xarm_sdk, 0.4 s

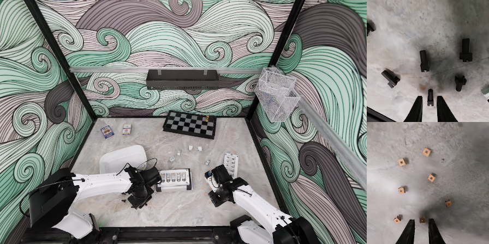R 162 -232 27, 20 12 -97, 49 -87 -1, 18. L 140 115 24, -1 0 -100, 74 -67 -1, 19. Camera -123 -65 854, 69 -1 -72, 0 -100 1
right.set_servo_cartesian([162.1, -232.0, 27.3, -179.7, -13.2, 29.5])
right.set_gripper_position(170)
left.set_servo_cartesian([140.4, 115.3, 24.4, -179.4, 0.5, 48.0])
left.set_gripper_position(175)

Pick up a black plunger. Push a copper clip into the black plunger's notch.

right.set_servo_cartesian([161.4, -233.3, 16.9, -179.7, -13.1, 29.9])
right.set_gripper_position(180)
left.set_servo_cartesian([140.0, 113.4, 15.4, -179.3, 0.5, 47.7])
left.set_gripper_position(179)
